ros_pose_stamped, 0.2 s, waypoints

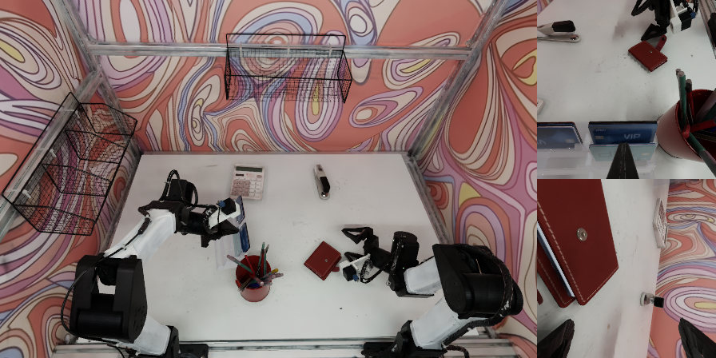R 308 -205 51, 65 65 -41, 38 19 91, 93. L 299 144 152, 14 -81 -57, -98 -18 1, 0. Camera -115 59 891, 63 -2 -77, -1 -100 1
right_pose: {position: {x: 0.3083, y: -0.2047, z: 0.0512}, orientation: {x: 0.370, y: 0.752, z: 0.517, w: 0.175}}
right_gripper: {position: 0.0929}
left_pose: {position: {x: 0.2987, y: 0.1437, z: 0.1515}, orientation: {x: 0.682, y: -0.567, z: 0.350, w: 0.301}}
left_gripper: {position: 0.0000}

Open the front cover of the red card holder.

right_pose: {position: {x: 0.3073, y: -0.2050, z: 0.0538}, orientation: {x: 0.371, y: 0.754, z: 0.515, w: 0.169}}
right_gripper: {position: 0.0936}
left_pose: {position: {x: 0.2993, y: 0.1436, z: 0.1517}, orientation: {x: 0.682, y: -0.567, z: 0.350, w: 0.300}}
left_gripper: {position: 0.0414}
